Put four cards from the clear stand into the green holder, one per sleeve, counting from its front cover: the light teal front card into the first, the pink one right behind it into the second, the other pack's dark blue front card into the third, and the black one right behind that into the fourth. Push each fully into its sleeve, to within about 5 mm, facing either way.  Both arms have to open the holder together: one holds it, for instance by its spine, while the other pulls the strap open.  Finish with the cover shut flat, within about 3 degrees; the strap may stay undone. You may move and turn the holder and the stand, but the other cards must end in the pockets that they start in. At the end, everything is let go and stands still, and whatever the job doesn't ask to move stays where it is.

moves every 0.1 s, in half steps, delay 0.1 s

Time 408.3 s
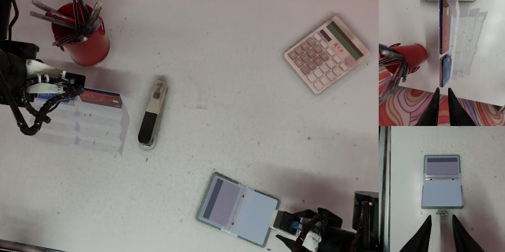C577 R542697245441577523540503592037 L427667309503598519484520403013

L496520480485504505500
L497514484491502504500
L500506492
L501500496
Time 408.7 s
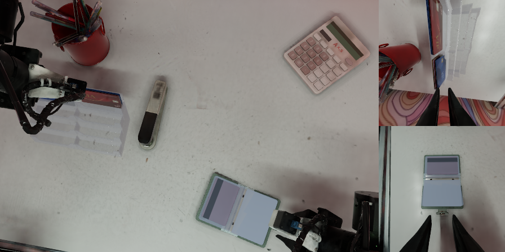C577 R542697245441577523540503592037 L426670306501599513482513402013

hold
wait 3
L499498496506488489500
L499496494510478480500
L501492494517468470500
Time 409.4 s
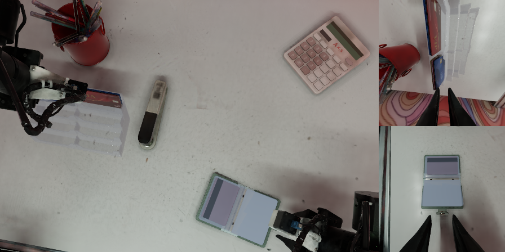C577 R542697245441577523540503592037 L426671305502599512484512402013

L502482502523462463500
L508480509527460460496
L511480512529462460500
L513482516529462458500
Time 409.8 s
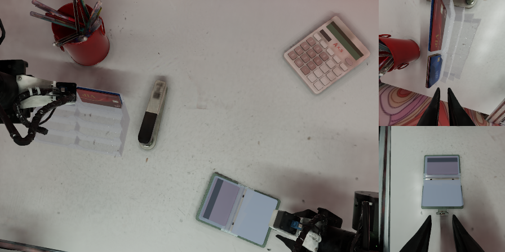C577 R542697245441577523540503592037 L425670301512597521504521402009

L514480518529462458500
L512478520529460458500
L512476520530460457500
L510474520530460457500
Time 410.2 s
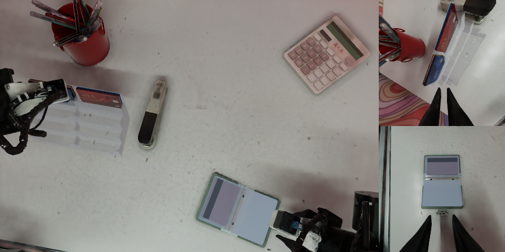C577 R542697245441577523540503592037 L425671300521593531524526407009

L510472522532462457500
L511474526532462457500
L510476529532462457500
L510478531532462457491
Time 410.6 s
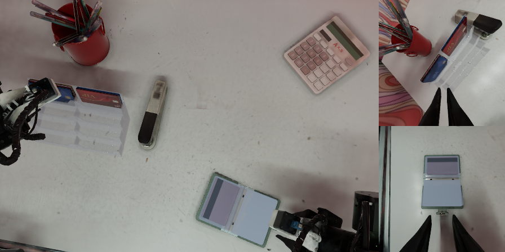C577 R542697245441577523540503592037 L426671298527585544546529416009

L508476533535462459491
L507478535537462458500
L505476538537460458500
L504476540539460460500
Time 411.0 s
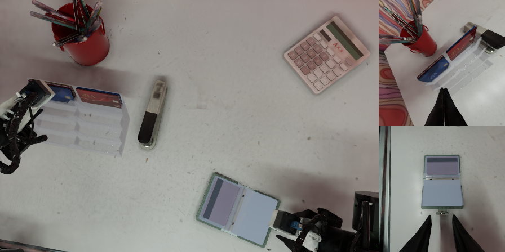C577 R542697245441577523540503592037 L427675298530575558568526432000

L502472542539460460500
L502470542541462459500
L500466545541460461500
L500464543542460463500
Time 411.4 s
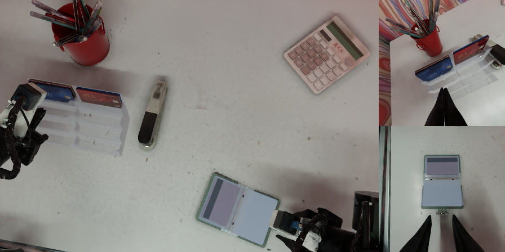C577 R542697245441577523540503592037 L427679298529565570584518449000

L498462543542458465500
L494458542544456465500
L492456542544456465500
L490458543543460467500
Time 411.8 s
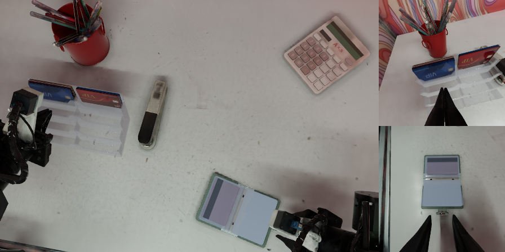C577 R542697245441577523540503592037 L429682299524556579593510464000

L490460545541464472500
L490464543537474479500
L491462540534482485500
L491454540533488490500
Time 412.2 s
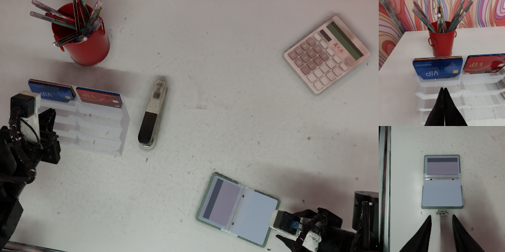C577 R542697245441577523540503592037 L428687302518549585598501479000

L497456535531492492500
L499456529527494495500
L501460526526496495500
L499462529524496497500
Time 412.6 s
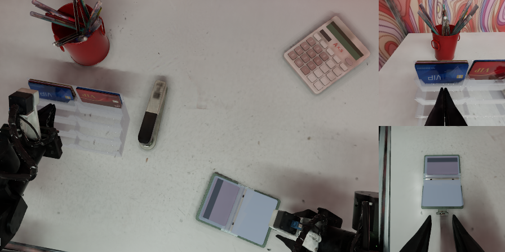C577 R542697245441577523540503592038 L428686304516545588598501481000

L500468531522498498500
L501466526520498496500
L501458524522498496500
L500452522524498495500
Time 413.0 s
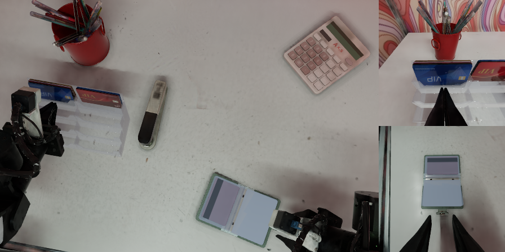C577 R542697245441577523540503592038 L428688305516546588598501482000

L500454522522498498500
L500456520520498498500
L499458518520498498500
L501460518518498497500
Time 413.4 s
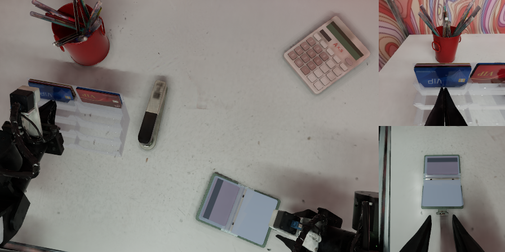C577 R542697245441577523540503592038 L428687306515543589598501482000

L501466516516500497500
L502474512512500498500
L500480508510500498500
L499488506
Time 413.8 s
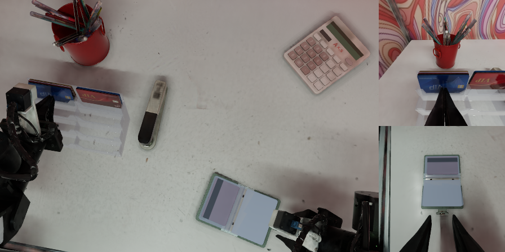C577 R542697245441577523540503592038 L428683307516538591599501483000

L500496502
hold
hold
hold
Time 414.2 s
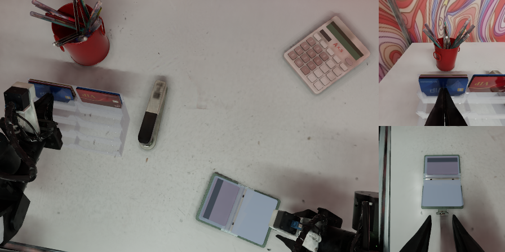C577 R542697245441577523540503592038 L428682308516536592599501483000

L498502502
L499502504
L501502506
L502500510
L500496510
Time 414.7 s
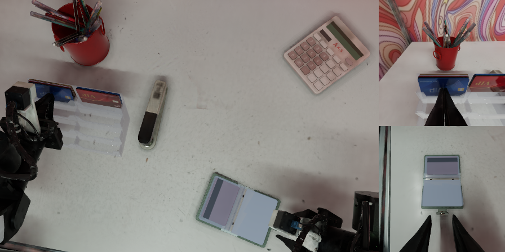C577 R542697245441577523540503592038 L428683308516537592599501483000

L500494510
L502494508
L501496506
L501498504
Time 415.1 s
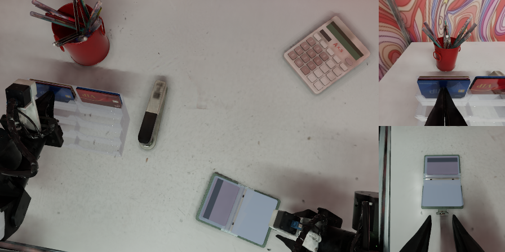C577 R542697245441577523540503592038 L428683309516537592599501483000

L500496502
L500496502
L500496502
L500496502
L500496502
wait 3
L499490494
L498482490
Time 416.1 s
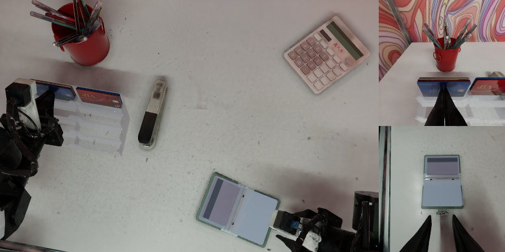C577 R542697245441577523540503592038 L428683310516536592599501483000

L498468490
L498466492
L500478498490500502500
L500496502486500503500
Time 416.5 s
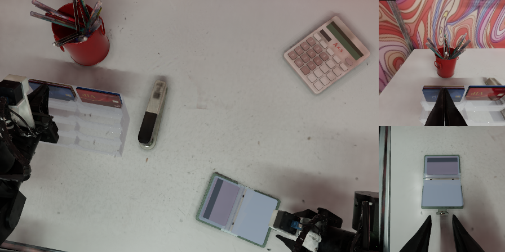C577 R542697245441577523540503592038 L429673310516530594599501483000

L501518504482500503500
L501528504484500503500
L501530506486500503500
L502528508488500502500
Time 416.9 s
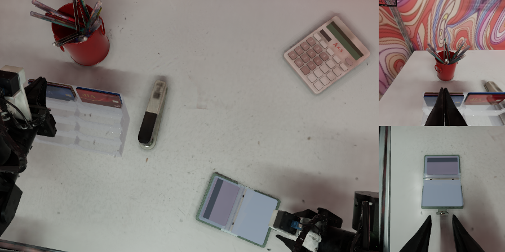C577 R542697245441577523540503592038 L429671312516532593599501483000

L503526504490500502500
L502522502494500501500
L502520498
L502514498
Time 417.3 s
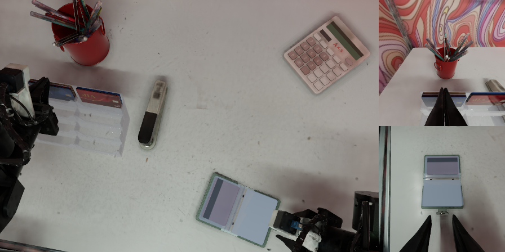C577 R542697245441577523540503592038 L429674313516536592599501483000

L502508498
L501508496
L501510496
L501510496
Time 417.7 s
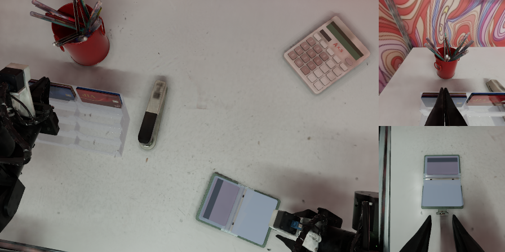C577 R542697245441577523540503592038 L429674313516536592599501483000

L501510496
L499510496
L499510496
L499510496
L499508496
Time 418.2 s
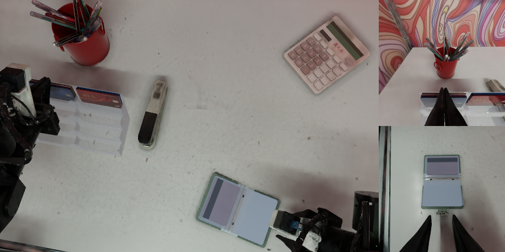C577 R542697245441577523540503592038 L429675313516536592599501483000

L499504496
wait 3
L500502498
L500504500
L500504500
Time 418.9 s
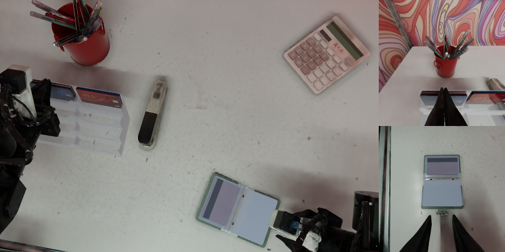C577 R542697245441577523540503592038 L429676313516536592599501483000

hold
hold
hold
hold
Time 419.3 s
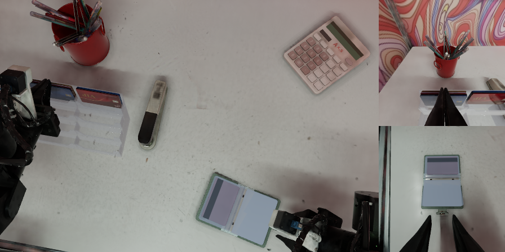C577 R542697245441577523540503592038 L429676313516536592599501483000

L500504500
hold
hold
hold
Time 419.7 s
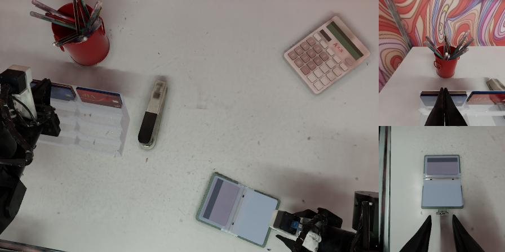C577 R542697245441577523540503592038 L429676313516536592599501483000

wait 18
L499502494
L498502490
L497502486
L497502482
L497502486
L498502490
L499502494
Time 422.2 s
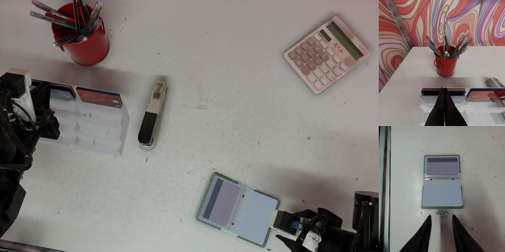C577 R542697245441577523540503592038 L429676312516535592599501483000

L499502494
L499502494
L499502494
L497502494
L497502496
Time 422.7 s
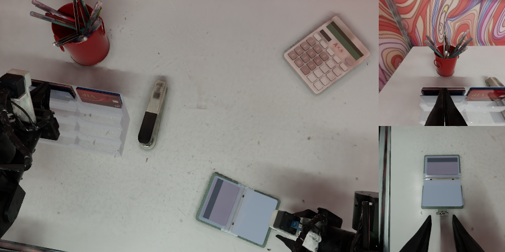C577 R542697245441577523540503592038 L429676311516536592599501483000

hold
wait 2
L499502496
L499502494
L498502492
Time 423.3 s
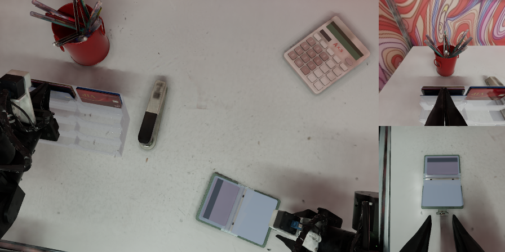C577 R542697245441577523540503592038 L429676310516536592599501483000

L498502492
L499502494
L499502496
hold
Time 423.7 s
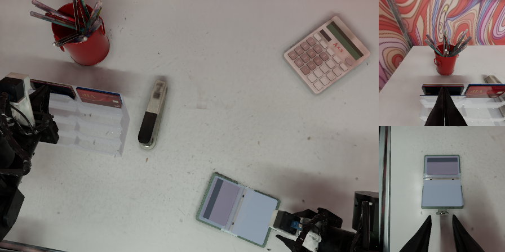C577 R542697245441577523540503592038 L429676309516536592599501483000

hold
hold
L500492500
L500480498
L500472498497504505500
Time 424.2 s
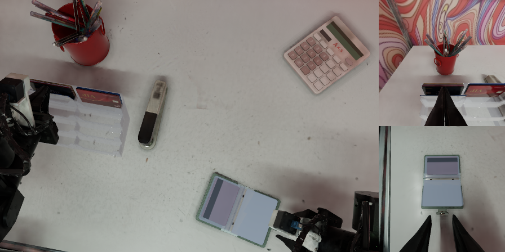C577 R542697245441577523540503592038 L429676309516537592599501483000

L498462502497508507500
L499458504495518515500
L501454506494528522500
L507454503493538528500
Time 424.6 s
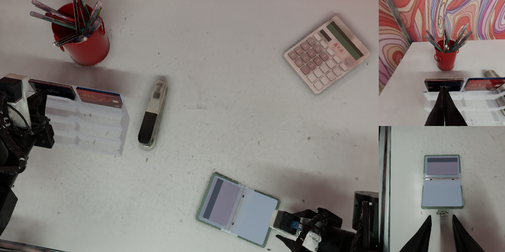C577 R542697245441577523540503592038 L427674307516545588598505479000

L510458500492544532500
L513464495490546532500
L513466493490548532500
L513466493488550533500
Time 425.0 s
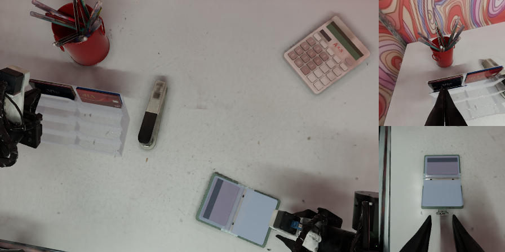C577 R542697245441577523540503592038 L426671306524555580591516462000

L511470494488550533500
L513474491486550533500
L510476490486548533500
L510478490486548533500
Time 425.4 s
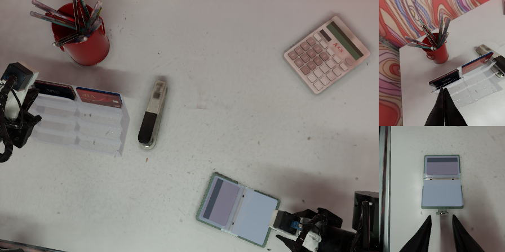C577 R542697245441577523540503592038 L426669305529566569579524444000

L507478493486548531500
L507482495486546531514
L506484497486546531506
L506490499486546531500
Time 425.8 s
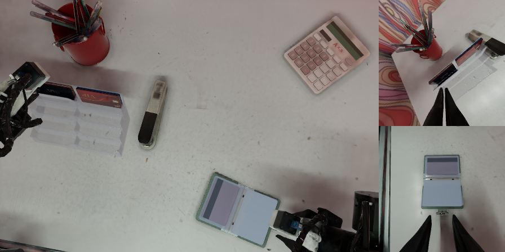C577 R542697245441577523540503592038 L426668303530577556561529426005

L503492504486544533500
L505496505484544534505
L503498507484544536505
L502498508484544536506
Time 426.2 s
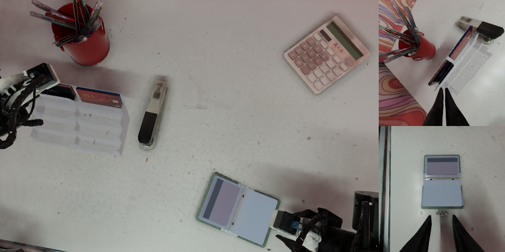C577 R542697245441577523540503592038 L426668304528587541540528413003

L499500506484542536500
L497500507484542536500
L497502507484542536500
L497502507483542536500
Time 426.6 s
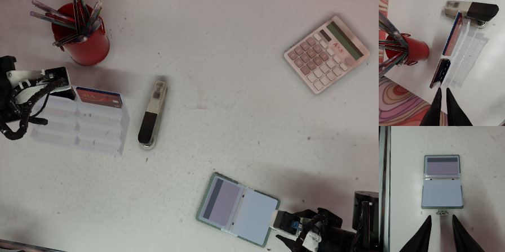C577 R542697245441577523540503592038 L427669305520594528517525405007

L497504507482542534500
L497502507482540534507
L497504505480540534507
L496500503487530525500
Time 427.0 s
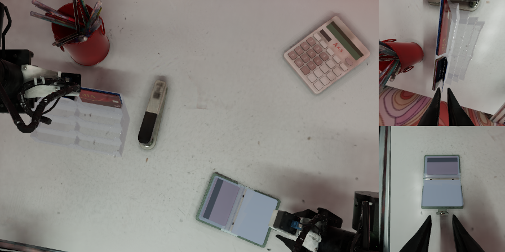C577 R542697245441577523540503592038 L427670306508598516494517402012

L496498501491518516500
L493496497496508509500
L496494503499506504500
L501494506
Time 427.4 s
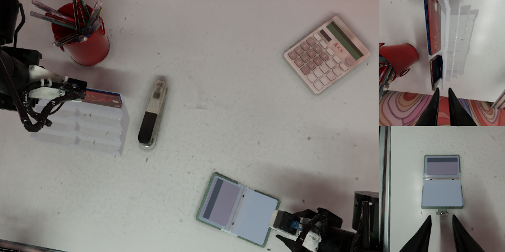C577 R542697245441577523540503592038 L426671306501599511484511402014

L503492507
L503494507
L503498506
hold
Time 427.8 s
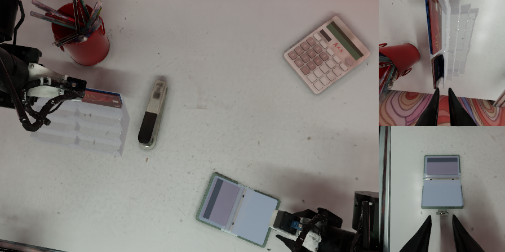C577 R542697245441577523540503592038 L426669307501599511482511402014

hold
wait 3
L500514500502500500500
L502524502504500499500
L502534502506500499500
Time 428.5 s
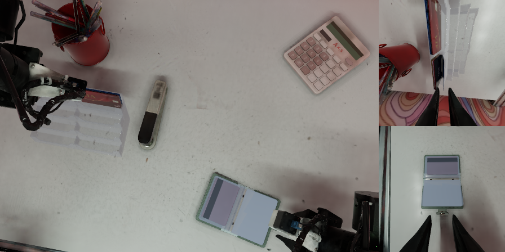C577 R542697245441577523540503592038 L426670306501599511482511402014

L502528502506500499500
L501520506508500498500
L502512510510498498500
L502516508510500498500
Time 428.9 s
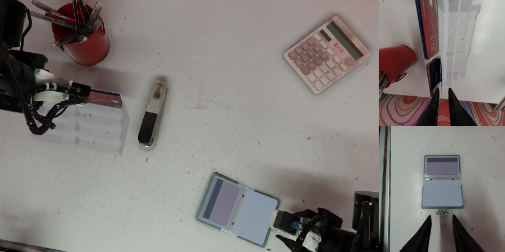C577 R542697245441577523540503592038 L426675306501599510482510402014

L501516506508500498500
L502516508508500498500
L502510508508498498500
L501506506506498499500
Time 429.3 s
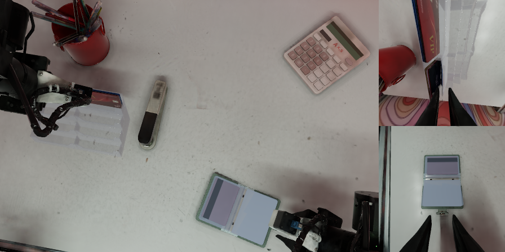C577 R542697245441577523540503592038 L427678306501599511482511402014

L500504502
hold
hold
hold
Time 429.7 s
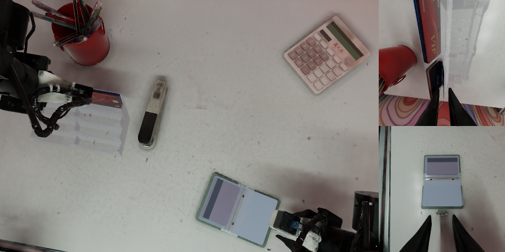C577 R542697245441577523540503592038 L427678307501599512482512402014

hold
hold
L500494502
L500494502
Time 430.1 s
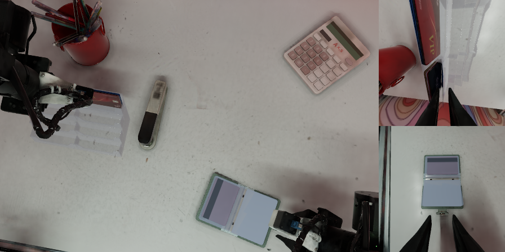C577 R542697245441577523540503592038 L427679307501599512482512402014

L500494500
hold
hold
hold
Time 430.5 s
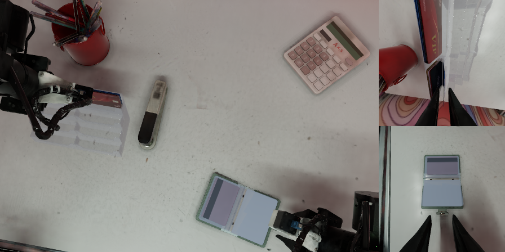C577 R542697245441577523540503592038 L427678307501599514482514403014

L500502498500500500486
L500500500500500500486
hold
hold
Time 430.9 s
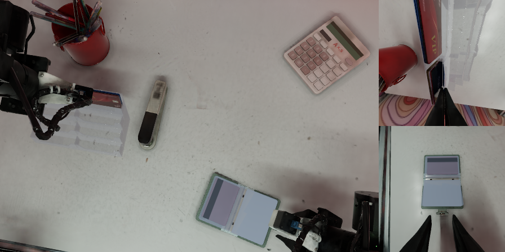C577 R542697245441577523540503592038 L427678307501599514482514403000

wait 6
L500486498
L499472496
L498456492
L498442490
L499428486
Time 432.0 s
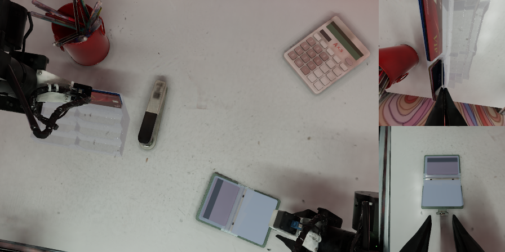C577 R542697245441577523540503592038 L427675307501599514482514403000

L498420480
L515432473489494496500
L529446462480488494500
L552474453469478490500
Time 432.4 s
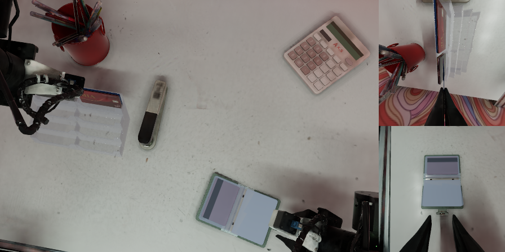C577 R542697245441577523540503592038 L428663307502599516483516403000

L569498448458472484500
L579518446451466481500
L581522446449462479500
L583516445449460479500
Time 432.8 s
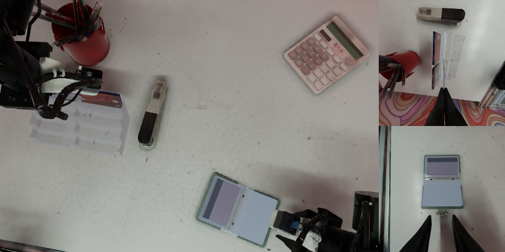C577 R542697245441577523540503592038 L438661301506600503494504400000

L583512447451458479500
L585512447451458479500
L585514445449458477500
L587514446449458477500
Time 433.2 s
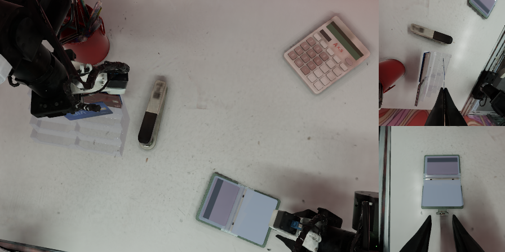C577 R542697245441577523540503592038 L450662295516598487511485402000

L588512448451458477500
L590512448451458477500
L589514446449458477500
L589520444447458478500
